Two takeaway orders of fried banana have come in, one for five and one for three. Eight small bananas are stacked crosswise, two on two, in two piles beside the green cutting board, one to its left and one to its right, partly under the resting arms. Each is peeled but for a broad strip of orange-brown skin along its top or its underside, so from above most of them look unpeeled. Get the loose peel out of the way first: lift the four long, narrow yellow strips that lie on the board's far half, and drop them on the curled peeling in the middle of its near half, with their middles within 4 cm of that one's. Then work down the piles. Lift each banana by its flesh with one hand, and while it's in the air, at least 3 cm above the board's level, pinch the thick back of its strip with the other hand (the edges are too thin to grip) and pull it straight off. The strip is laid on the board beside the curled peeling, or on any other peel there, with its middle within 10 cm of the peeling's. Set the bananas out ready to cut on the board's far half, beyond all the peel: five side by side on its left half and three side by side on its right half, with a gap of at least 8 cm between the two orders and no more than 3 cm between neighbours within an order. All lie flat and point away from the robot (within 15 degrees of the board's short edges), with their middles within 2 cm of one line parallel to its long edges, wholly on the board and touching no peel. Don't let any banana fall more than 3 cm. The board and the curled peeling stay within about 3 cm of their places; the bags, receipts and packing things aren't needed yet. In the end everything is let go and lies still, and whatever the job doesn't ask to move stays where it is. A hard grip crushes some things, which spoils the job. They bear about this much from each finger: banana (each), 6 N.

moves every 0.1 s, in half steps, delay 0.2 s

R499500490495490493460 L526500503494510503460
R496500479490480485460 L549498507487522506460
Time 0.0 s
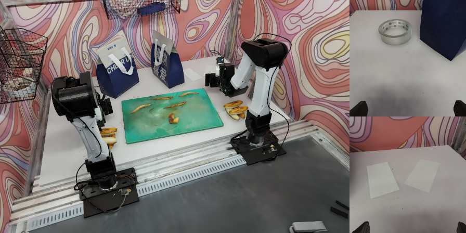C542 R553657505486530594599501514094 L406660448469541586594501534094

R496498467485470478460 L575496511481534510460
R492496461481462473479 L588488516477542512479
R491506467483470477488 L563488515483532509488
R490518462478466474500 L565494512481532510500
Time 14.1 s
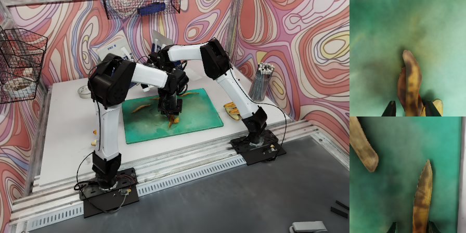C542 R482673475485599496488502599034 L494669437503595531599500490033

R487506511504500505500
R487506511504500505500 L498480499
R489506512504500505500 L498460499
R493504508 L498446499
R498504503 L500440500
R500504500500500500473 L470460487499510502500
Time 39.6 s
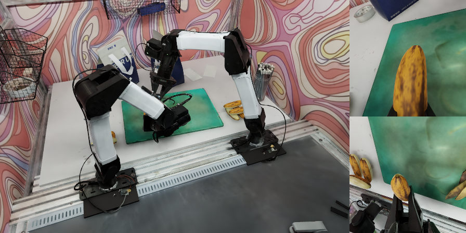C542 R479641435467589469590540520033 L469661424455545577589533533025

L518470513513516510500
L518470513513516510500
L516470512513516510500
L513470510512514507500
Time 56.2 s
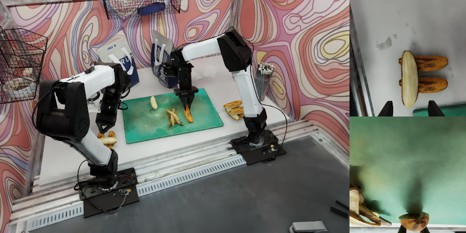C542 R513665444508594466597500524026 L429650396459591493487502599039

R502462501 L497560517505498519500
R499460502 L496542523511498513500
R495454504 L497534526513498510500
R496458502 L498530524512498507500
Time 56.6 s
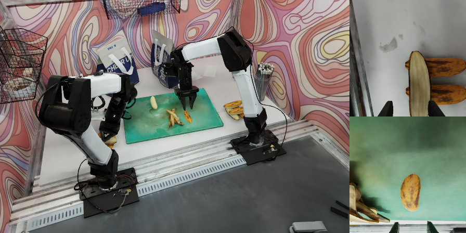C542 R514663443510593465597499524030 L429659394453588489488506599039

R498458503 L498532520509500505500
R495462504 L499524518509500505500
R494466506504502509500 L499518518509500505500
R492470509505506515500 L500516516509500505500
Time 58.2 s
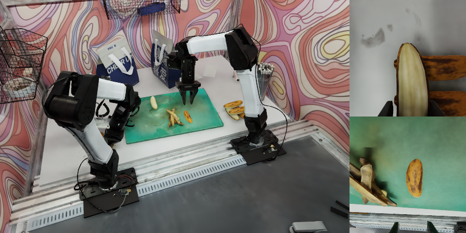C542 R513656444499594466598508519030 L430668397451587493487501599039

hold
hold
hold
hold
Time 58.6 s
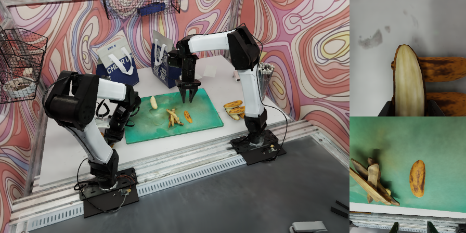C542 R513655444497594467598510519030 L429668397450586494487500599039

L501500498500500500489
L501500498498500499489
L501500498498500499494
hold
hold
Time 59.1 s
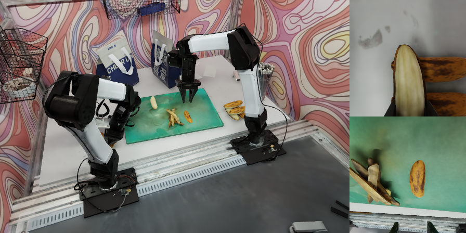C542 R513655444497594467598510519030 L429668397450586494487500599029

hold
L500500500500500500494
L500500500500500500494
hold
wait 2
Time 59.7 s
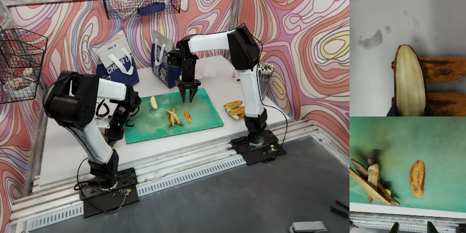C542 R513655444497594467598510519030 L429668397450586493487500599025

hold
L494472499
L488446497
L503428518511508493500
L520424537522516485500
R498496503500504512500 L537440549530524480500
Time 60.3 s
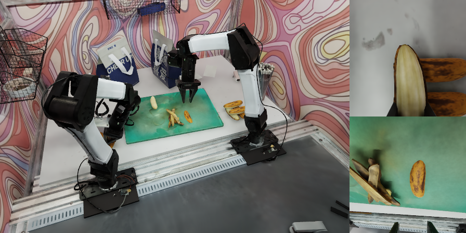C542 R513655445497594467598510519030 L429663398451587495487498599025

R497490510503510523500 L548458553532528477500
R494484515504516537500 L559466562536530474500
R488480516505518544500 L565466575542530471500
R480478519506520550500 L570464582546532469500
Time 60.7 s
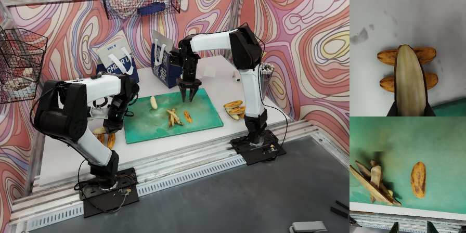C542 R514653446486594469597519513030 L435656405460591515498483599025

R475480520507520552500 L573460586549532468500
R472480521506520554500 L575460587549532468500
R470478524505520556500 L575462587549532468500
R467476525506520557500 L574462584550532469500
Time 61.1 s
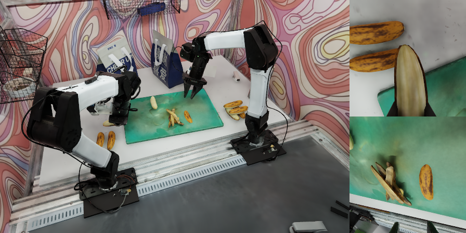C542 R514650449461589475591541502030 L443652414476590537507464593025

R467474525506518557500 L576460585550534469500
R467470525508518558500 L578452589553534468500
R468466528510518559500 L581444593556536467500
R470464529510520559500 L581440593558536467500
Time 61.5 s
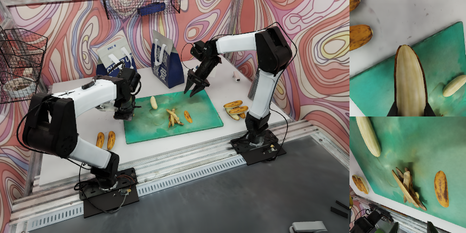C542 R513648451442579481581558493030 L450651422490585551513450586025

R470460529512520560500 L581434593559536465500
R470458531512518560500 L582426594562536464500
R470454531513518561500 L582420594564534465500
R469450533513518561500 L580418594564534465500
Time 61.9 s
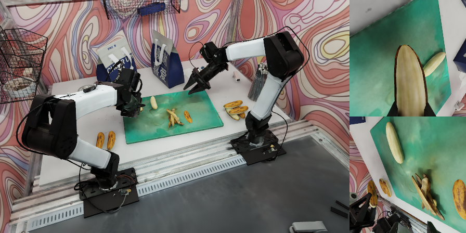C542 R511645454421561493561578484030 L461649432513573567517431571025

R470448531515518562500 L578416593564534465500
R470442531517520563500 L576410592567534465500
R470436531519520564500 L576404588569534464500
R475438527519514550500 L560406569561526470500
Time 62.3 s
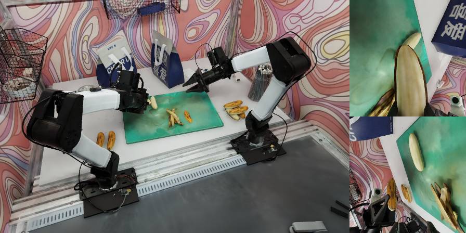C542 R509644457409541504539590479030 L471647442530558576515419556025

R474432524520512549500 L555400561560524472500
R472440521519512543500 L549398556559522474500
R476460514515512539500 L547404555556522475500
R482468508513510530500 L534416541548518481500
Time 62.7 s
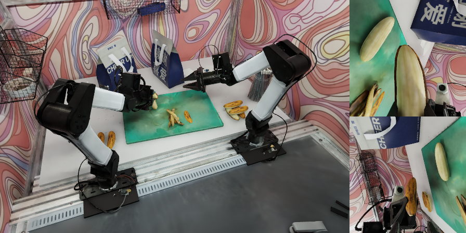C542 R507638460404523513521596481030 L477644449541544580510411544025

R480466507513508526500 L531414534545516482500
R479468504513508521500 L526414531545516482500
R477476500512506519500 L524420530542514483500
R480484498510506515500 L523422527540514484500
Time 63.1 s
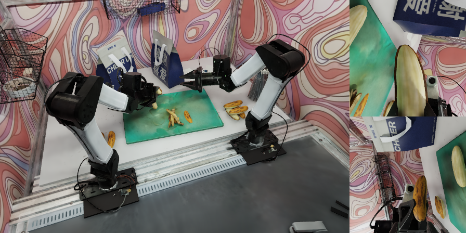C542 R504635461402513517510598481030 L481642453549533581507406534025

R482488499508506514500 L523418525539512485500
R483488497509506512500 L523416525540512484500
R483490497509506512500 L522416526540512484500
R488492497508506509500 L518418524537510484500
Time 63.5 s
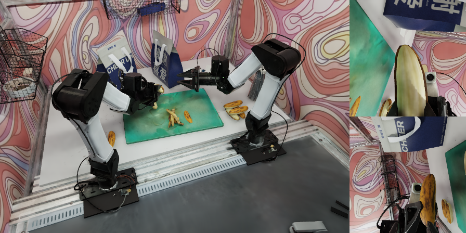C542 R501634462402508518505598482030 L483642455553528580505405530025

R494494499508504509500 L514416520535508488500
R497496498508504507500 L511414518533506487500
R498498496506502506500 L509416517532506488500
R499500495507502504500 L507418516529506489500
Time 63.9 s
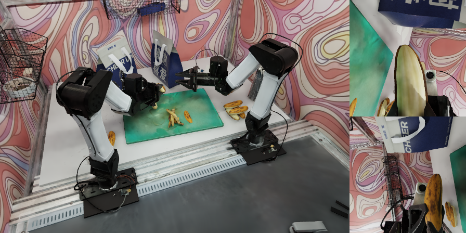C542 R499633462402505520502599483030 L484642456555525580504404527025

R499500495507502504500 L507422516529506489500
R499500495507500504500 L506428513527504490500
R499496497505500503500 L505444507523502492500
R500492500505500503500 L502462504516502496500
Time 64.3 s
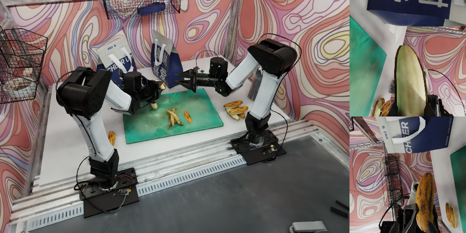C542 R499634461402504521501599484030 L485636458557517580502402520025

R500494500 L501474503511500497500
L499484502505500499500
L499490502
L500496500
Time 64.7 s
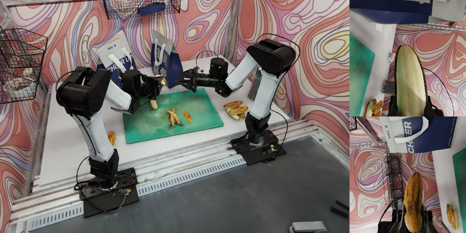C542 R499632461402502521500599486030 L486632458558512581500401514025

hold
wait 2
R483502502
R466502503
R451500509499500497500
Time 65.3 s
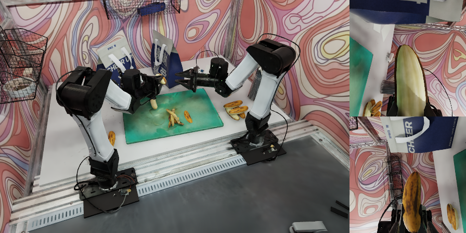C542 R499633461402503521500599486030 L486632458558511581500401514025

R449490517
R456486521501504498500
R468492519 L498504499
R473496515 L500504500
